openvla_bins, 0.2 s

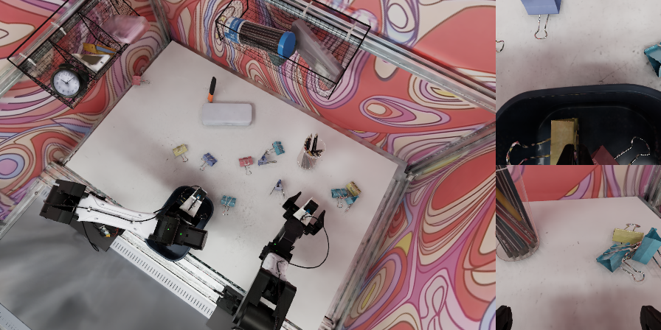R 215 137 969, 60 -59 54, 77 61 -20, 94. L -194 138 970, 14 -32 94, 80 60 9, 2. Camera 1037, 0 -30 -95

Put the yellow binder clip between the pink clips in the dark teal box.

128 128 128 128 128 128 255 128 128 128 128 128 128 0
